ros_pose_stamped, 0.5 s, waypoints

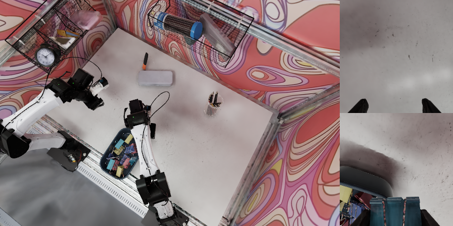R 255 -15 115, 0 0 -100, 42 -91 0, 51. L 265 279 137, 27 -8 -96, -26 -97 1, 56. Camera 156 -215 1037, 26 16 -95, 53 -85 0
right_pose: {position: {x: 0.2548, y: -0.0150, z: 0.1147}, orientation: {x: 0.976, y: 0.218, z: 0.001, w: 0.002}}
right_gripper: {position: 0.0506}
left_pose: {position: {x: 0.2654, y: 0.2789, z: 0.1367}, orientation: {x: 0.982, y: -0.128, z: 0.139, w: 0.022}}
left_gripper: {position: 0.0559}

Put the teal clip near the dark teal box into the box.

right_pose: {position: {x: 0.1466, y: 0.0392, z: 0.1163}, orientation: {x: 0.921, y: 0.372, z: 0.104, w: 0.047}}
right_gripper: {position: 0.0482}
left_pose: {position: {x: 0.2655, y: 0.2787, z: 0.1366}, orientation: {x: 0.982, y: -0.128, z: 0.139, w: 0.023}}
left_gripper: {position: 0.0566}
